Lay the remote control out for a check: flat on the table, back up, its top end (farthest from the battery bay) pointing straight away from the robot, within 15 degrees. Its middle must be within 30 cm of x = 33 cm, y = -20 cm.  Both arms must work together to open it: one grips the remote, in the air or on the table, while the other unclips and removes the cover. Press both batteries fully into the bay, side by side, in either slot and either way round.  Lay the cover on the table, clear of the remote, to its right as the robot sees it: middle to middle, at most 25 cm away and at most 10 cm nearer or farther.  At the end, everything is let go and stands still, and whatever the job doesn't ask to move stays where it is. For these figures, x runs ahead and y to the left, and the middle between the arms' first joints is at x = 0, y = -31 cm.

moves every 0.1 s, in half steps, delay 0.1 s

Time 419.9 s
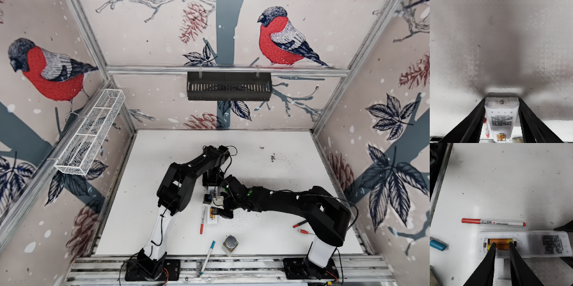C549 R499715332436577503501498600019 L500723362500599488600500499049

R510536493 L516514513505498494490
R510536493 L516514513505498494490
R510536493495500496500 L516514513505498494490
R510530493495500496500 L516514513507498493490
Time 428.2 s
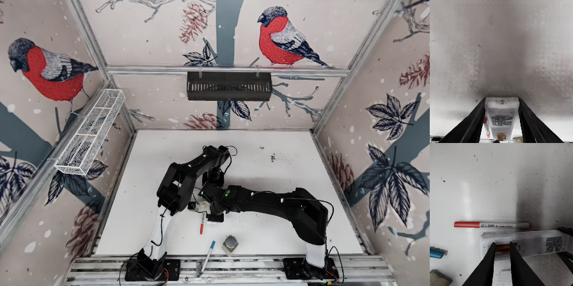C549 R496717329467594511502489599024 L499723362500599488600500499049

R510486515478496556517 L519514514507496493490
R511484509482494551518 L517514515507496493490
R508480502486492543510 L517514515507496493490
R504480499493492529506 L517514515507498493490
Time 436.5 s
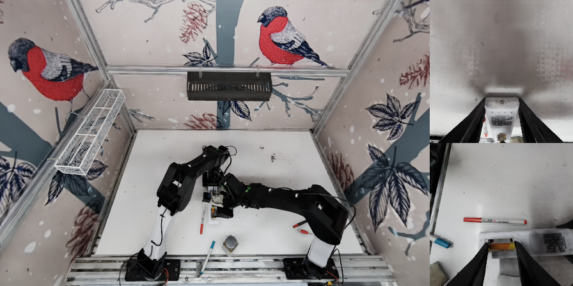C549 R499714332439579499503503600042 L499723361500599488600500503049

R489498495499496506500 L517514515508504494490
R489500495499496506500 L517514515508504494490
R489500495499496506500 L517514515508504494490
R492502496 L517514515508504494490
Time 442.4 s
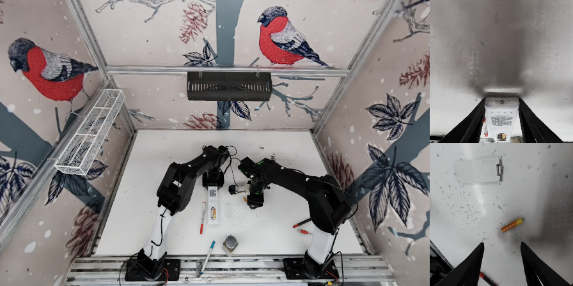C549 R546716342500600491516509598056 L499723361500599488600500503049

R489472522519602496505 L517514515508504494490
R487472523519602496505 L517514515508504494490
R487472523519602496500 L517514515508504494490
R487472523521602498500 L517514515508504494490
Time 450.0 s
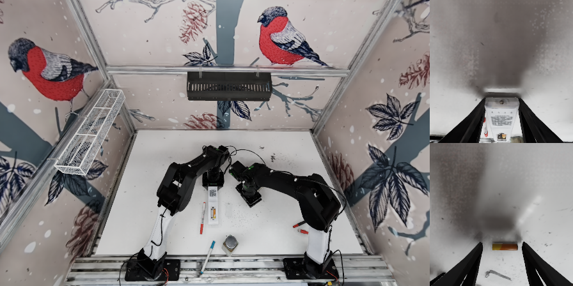C549 R542721348510599504555498416061 L499723361500599488600500503049

R503502498 L517514515508504494490
L517514515508504494490
L517514515508504494490
L517514515508504494490
R500498500500500500475 L517514515508504494490
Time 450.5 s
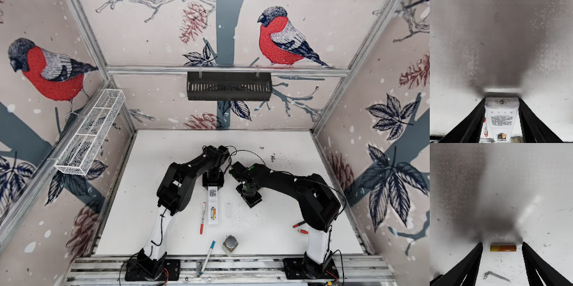C549 R542722347511599503554497416061 L499723361500599488600500503049

R500498500500500500475 L517514515508504494490
R500498500500500500486 L517514515508504494490
R500500500500500500494 L517514515508504494490
R500500500500500500494 L517514515508504494490
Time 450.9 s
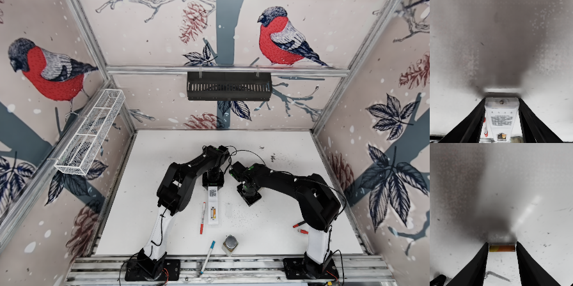C549 R542722347511599503554497416042 L499723361500599488600500503049

R500500500500500500494 L517514515508504494490
R500500500500500500504 L517514515508504494490
L517514515508504494490
L517514515508504494490
L517514515508504494490
L517514515508504494490
L517514515508504494490
L517514515508504494490
L517514515508504494490
L517514515508504494490
L517514515508504494490
L517514515508504494490
L517514515508504494490
L517514515508504494490
R500480500 L517514515508504494490
R498460501 L517514515508504494490
R490434500501486504500 L517514515508504494490
R478412503504470509500 L517514515508504494490
R464424500506448515500 L517514515508504494490
R452438497508428519500 L517514515508504494490
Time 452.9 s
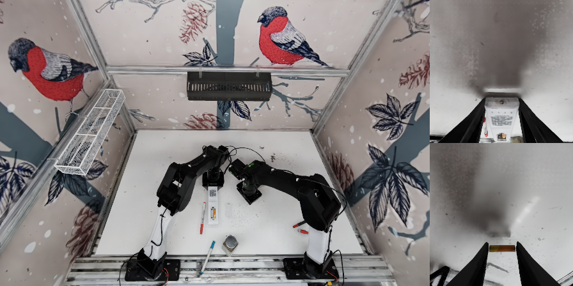C549 R541717347510599502559496419042 L499723361500599488600500503049

R442452494512414521500 L517514515508504494490
R434460496514406524500 L517514515508504494490
R430462500518402526500 L517514515508504494490
R430462500521402527500 L517514515508504494490
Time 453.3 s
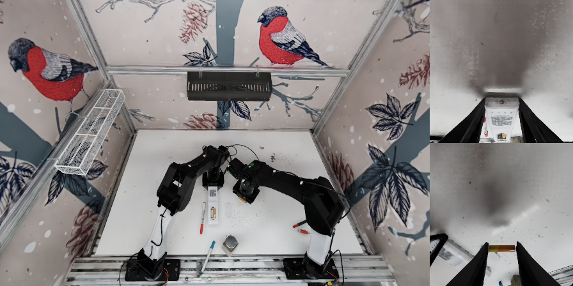C549 R535713345501600505585501447042 L499723361500599488600500503049

R430460497525400526500 L517514515508504494490
R427458497528400527500 L517514515508504494490
R426456495532400529500 L517514515508504494490
R423456497535400530500 L517514515508504494490
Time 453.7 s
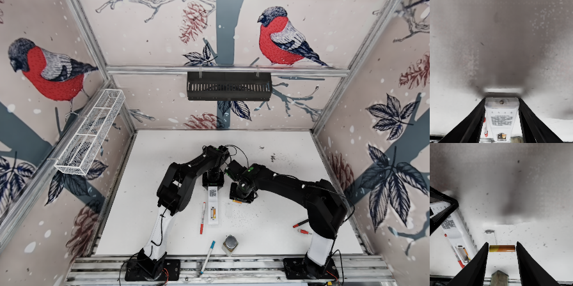C549 R528712343490599507599511489042 L499723361500599488600500503049

R425458496539402529500 L517514515508504494490
R423458497541402528500 L517514515508504494490
R422460495542402529500 L517514515508504494490
R422458495546402532500 L517514515508504494490
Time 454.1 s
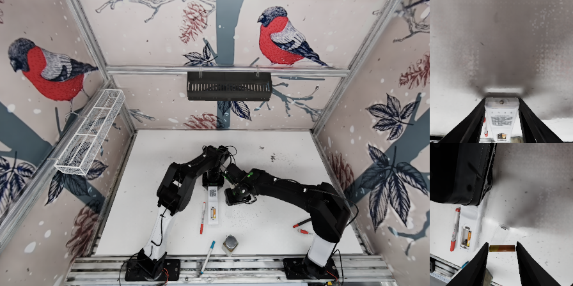C549 R520712341478597510592517535042 L499723361500599488600500503049

R422458493549404532500 L517514515508504494490
R422456488551404533500 L517514515508504494490
R418450491555406535500 L517514515508504494490
R419448488555406535500 L517514515508504494490
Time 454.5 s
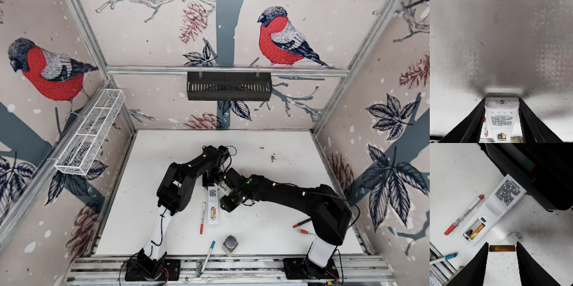C549 R513713338466593511566516573042 L499723361500599488600500503049

R420444487558408535500 L517512515508504494490
R422442485559408537500 L517514515508504494490
R427442485559414537500 L517514515508504494490
R431442484559418537500 L517514515508504494490
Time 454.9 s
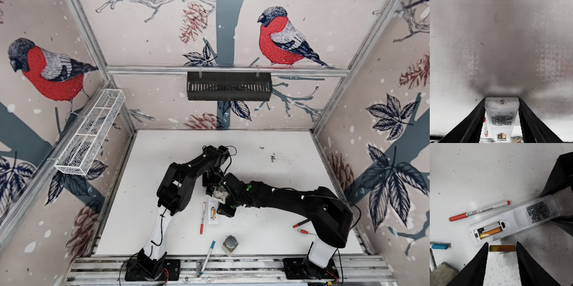C549 R507714334454588510529504596042 L499723361500599488600500502049

R440460490547440533500 L517514515508504494490
R449478496536458531500 L517514515508504494490
R456474503525474526500 L517514515508504494490
R461468507519484524500 L517514515508504494490
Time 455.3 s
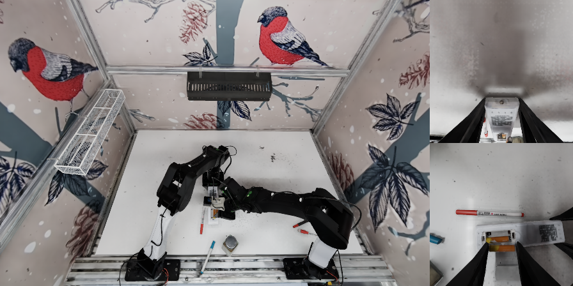C549 R503715332445583510503490599042 L499723361500599488600500502049

R468470507514488520500 L517514515508502494490
R471472503511490516500 L517514515508502494490
R474474501509492516500 L517514515508502494490
R475474503507492514500 L517514515508502494490
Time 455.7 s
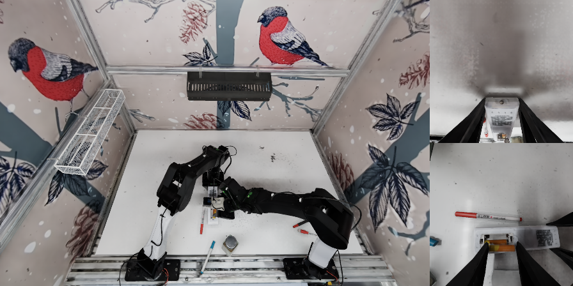C549 R501715333442581511500486599042 L499723361500599488600500502049

R478476500506494513500 L517514515508502494490
R484480501505496511500 L517514515508502494490
R488484501503498508500 L517514515508502494490
R496488501 L517514515508502494490
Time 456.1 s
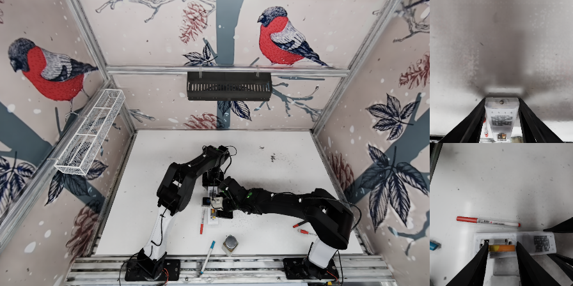C549 R499713333438578511498484599042 L499723361500599488600500502049

R498490501 L517514515508502494490
R500492500 L517514515508502494490
R501492502 L517514515508502494490
R501492502 L517512515508502494490
R501494502 L517514515508502494490
R501496502 L517514515508502494490
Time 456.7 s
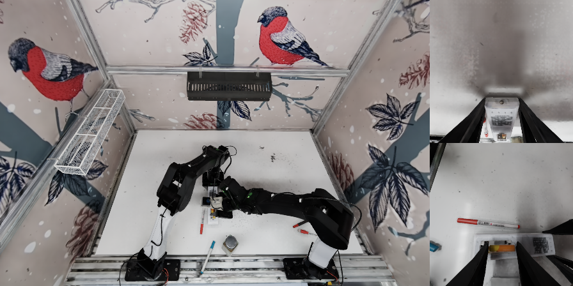C549 R498712333437577511498484599042 L499723361500599488600500502049

L517514515508502494490
L517514515508502494490
L517514515508502494490
R499508498 L517514515508502494490
R497512499 L517514515508502494490
R494516499 L517514515508502494490
R494522499 L517514515508502494490
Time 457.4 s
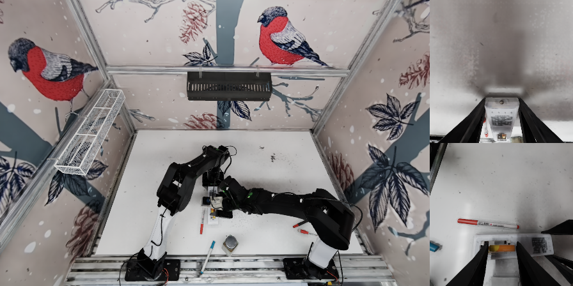C549 R498711333436576512498483599042 L499723361500599488600500502049

R496530498 L517514515508502494490
R499530498 L517514515508502494490
R500534500 L517514515508502494490
R500534500 L517514515508502494490
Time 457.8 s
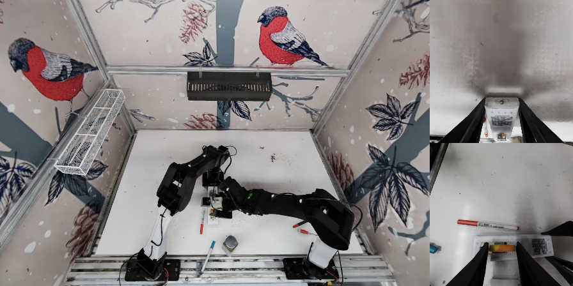C549 R497712333435575512498482598042 L499723361500599488600500502049

R499534498 L517514515508502494490
R501534497498502494500 L517514515508502494490
R502534499498502494500 L517514515508502494490
R502532499498502494500 L517512515508502494490
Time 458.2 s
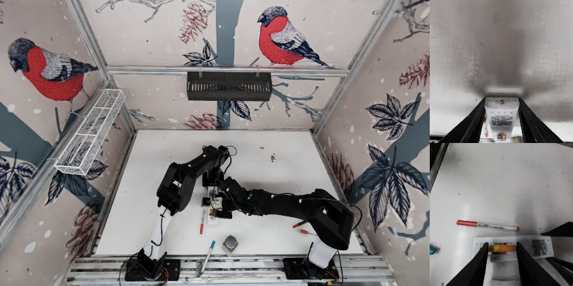C549 R497712332435575512498482598042 L499723361500599488600500502049

R503532501498502494500 L517514515508502494490
R503528501498502494500 L517514515508502494490
R503518501 L517512515508502494490
R499506503 L517514515508502494490
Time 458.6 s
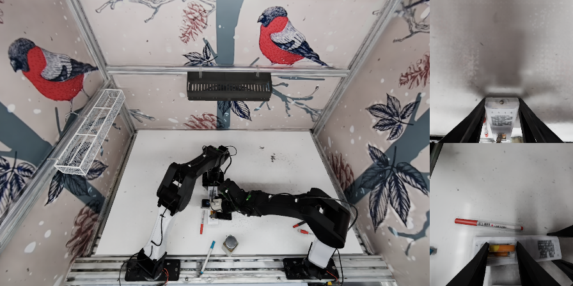C549 R497716332436576511497483599042 L499723361500599488600500502049

L517514515508502494490
L517514515508502494490
L517514515508502494490
L517514515508502494490
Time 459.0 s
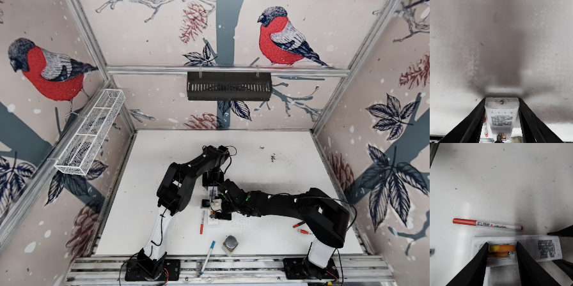C549 R497716332437577512498483598042 L499723361500599488600500502049

L517514515508502494490
L517514515508502494490
L517514515508502494490
L517514515508502494490
R499498496 L517514515508502494490
R500498490 L517514515508502494490
R501498484 L517514515508502494490
R502496482 L517514515508502494490
R503494486 L517514515508502494490
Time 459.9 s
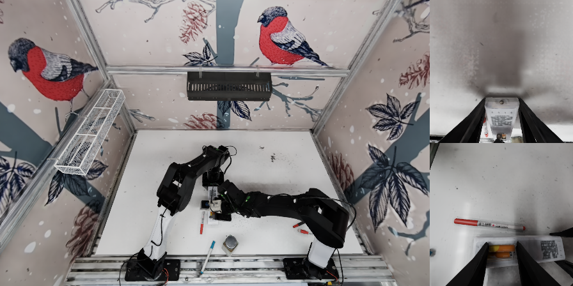C549 R497716331437577512498483598042 L499723361500599488600500502049

R504494488 L517514515508502494490
R504494488 L517514515508502494490
R504494488 L517514515508502494490
R505494487 L517512515508502494490
R505494487 L517514515508500494490
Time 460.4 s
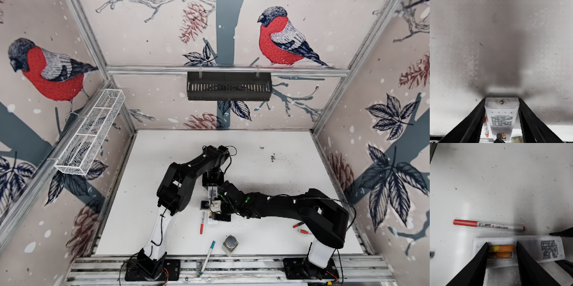C549 R497717331437577513499482598042 L499723361500599488600500501049

R504494488 L517514515508500494490
R503494491 L517514515508500494490
R503494493 L517514515508502494490
R503494493 L517514515508502494490
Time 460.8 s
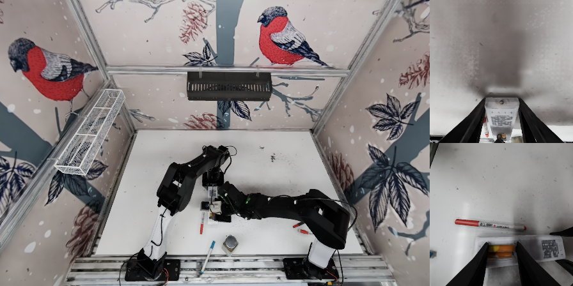C549 R497716331437577514499482598042 L499723361500599488600500501049

R503496493 L517514515508502494490
R501498494 L517514515508500494490
L517514515508500494490
L517514515508500494490
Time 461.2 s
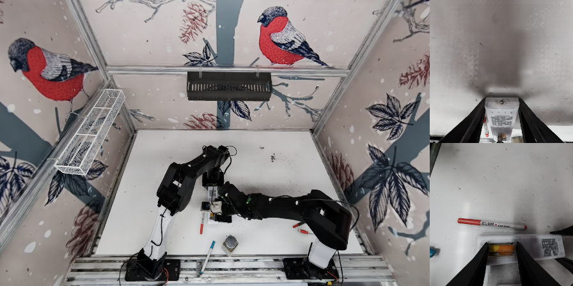C549 R497716330437577513499482598042 L499723361500599488600500501049

L517514515508502494490
R500504500 L517514515508502494490
R498508501 L517514515508502494490
R498510501498500501500 L517514515508500494490
R498512501496500501500 L517514515508500494490
R499512503491500501500 L517514515508502494490
R499514503486500500500 L517514515508502494490
R498514504478500500500 L517512515508502494490
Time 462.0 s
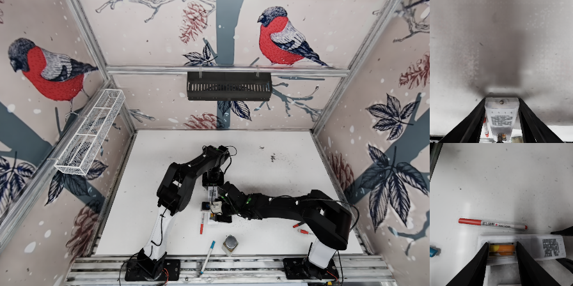C549 R498716330437577512498483599042 L499723361500599488600500501049

R498516504476500500500 L517514515508500494490
R495516503474500498500 L517514515508502494490
R495518503474500498500 L519514516508502494490
R495516503476500497500 L517514515508502494490
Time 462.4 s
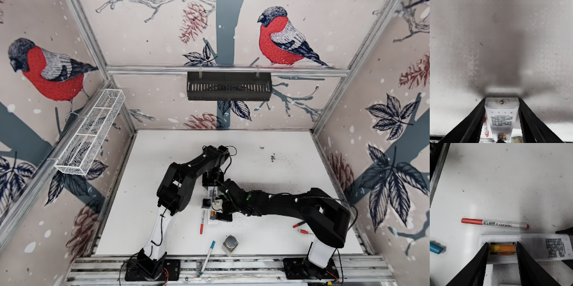C549 R498716330436577505499492600042 L499723361500599488600500501049

R493514505479500498500 L519514516508502494490
R495512506484500499500 L517514515508502494490
R495512506487500499500 L519514516508502494490
R495512506490498500500 L517514515508502494490
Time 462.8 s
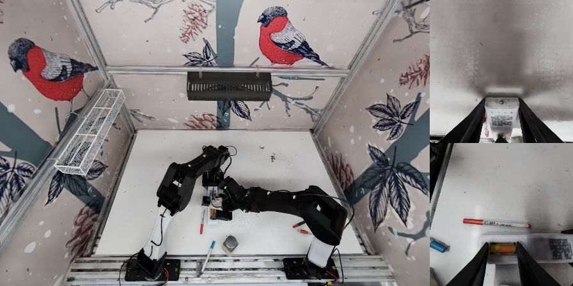C549 R498716330437578500499499600042 L499723361500599488600500501049

R493512505490498500500 L519514516508502494490
R493512505492500498500 L517514515508502494490
R495512506494500499500 L517514515508502494490
R495512506494500499500 L517512515508502494490
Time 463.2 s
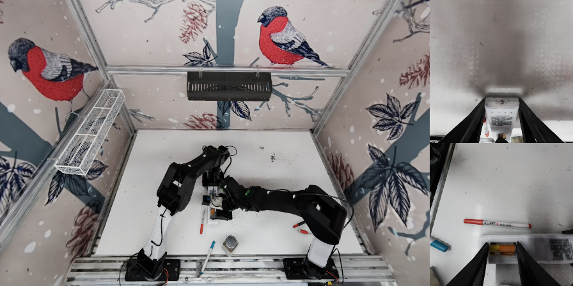C549 R498716330437577498499501600042 L499723361500599488600500501049

R496512505 L519512516508502494490
R498508504 L517514515508502494490
R499508506 L519514516508500494490
R501508504 L519514516508500494490
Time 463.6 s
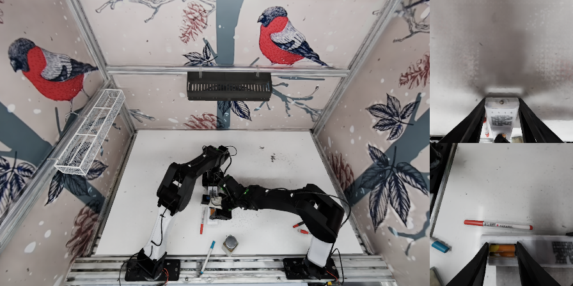C549 R497717330436577496499505600042 L499723361500599488600500501049

R501508504 L519514516508500494490
R501506504 L519512516508500494490
R501506504 L519514516508500494490
R501506504 L519514516508500494490
R501506504 L517514515508500494490
R501506504 L519514516508498494490
R502506503 L517514515508498494490
R502506503 L519514516508498494490
R501500504 L519514516508498494490
R501494504 L519512516508498494490
R502486506506500498500 L517512515508498494490
R501478509511500498500 L519514516508498494490
R502474511518500498500 L519514516508498494490
R502470513524500500500 L519512516508498494490
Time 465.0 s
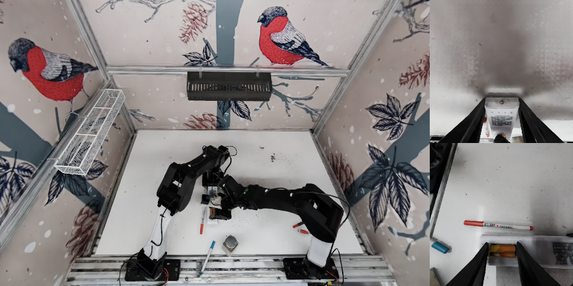C549 R497717330437577496499505600042 L499723361500599488600500500049

R505466514530502501500 L519514516508498494490
R506462515536502502500 L519514516508498494490
R507462517534502503500 L519514516508498494490
R506460520532502505500 L517512515508498494490
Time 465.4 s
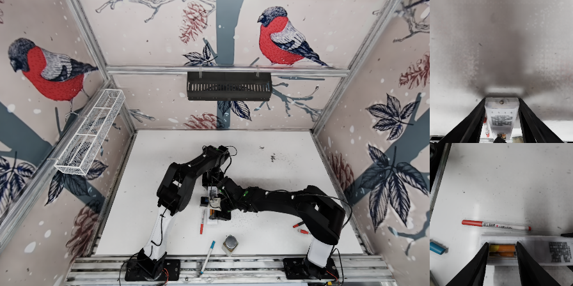C549 R497716330438579502498496600042 L499723361500599488600500500049

R506462520525502505500 L519512516508498494490
R508462519519502506500 L519514516508498494490
R506462515515502507500 L519514516508498494490
R503462512513502508500 L519514516508498494490
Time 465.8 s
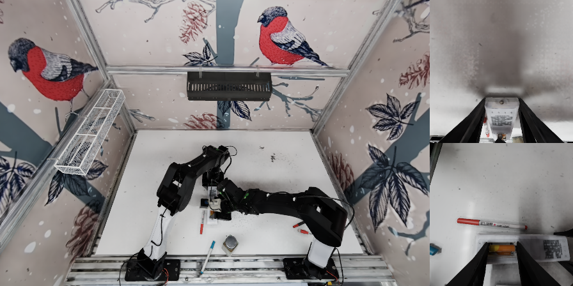C549 R497716331439579507498489599042 L499723361500599488600500500049

R503462512512502507500 L519512516508498494490
R503462512512502507500 L519514516508498494490
R501464509509502506500 L519512516508498494490
R501470504505500507500 L517512515508498494490
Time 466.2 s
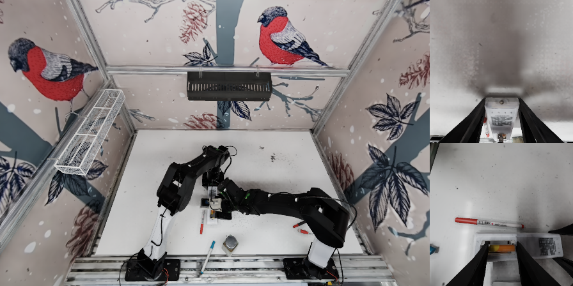C549 R498715332439578511498485599042 L499723361500599488600500500049

R498484501 L517512515508498494490
L519514516508498494490
R499502496 L519514516508498494490
R499502496 L519512516508498494490
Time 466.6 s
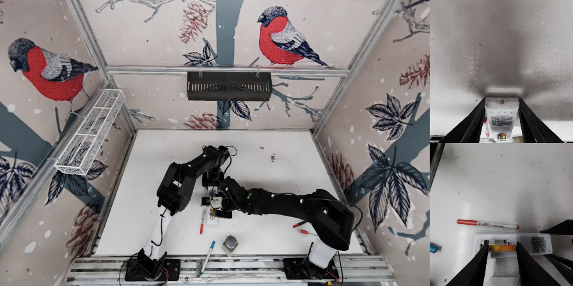C549 R498711333437577513499483598042 L499723361500599488600500500049

R498502497 L519512516508498494490
R498502497 L519514516508498494490
R498502497 L519514516508498494490
L519514516508498494490
L519514516508498494490
L517514515508498494490
L519514516508498494490
L517514515508498494490
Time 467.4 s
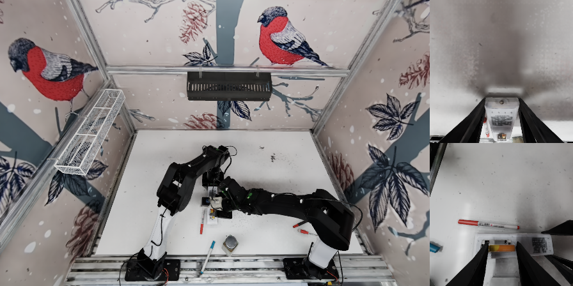C549 R497711332437577512498483599042 L499723361500599488600500500049

L519512516508498494490
R498510501500502500500 L517514515508498494490
R495514503 L519514516508498494490
R493520505500506500500 L519514516508498494490
R495526503 L519514516508498494490
R499532503499506498500 L519514516508498494490
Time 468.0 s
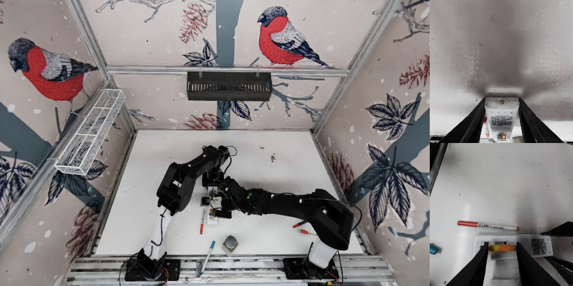C549 R497711333436576512499483599042 L499723361500599488600500500049

R502526503 L519512516508498494490
R499522503 L519512516508498494490
R498520504 L519514516508498494490
R499520503 L517514515508498494490
